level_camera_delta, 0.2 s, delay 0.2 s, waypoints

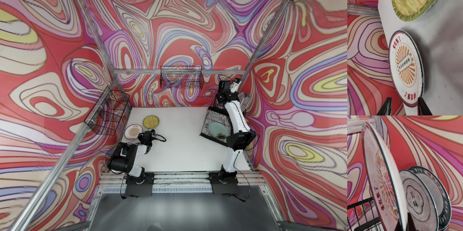R 457 479 615, 80 27 53, 57 -8 -82, 5. L -294 822 446, -57 45 68, 37 89 -28, 30. Camera 892, 0 77 64, 100 0 0

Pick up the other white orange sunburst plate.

R498503501499499501495 L491525483486496504499
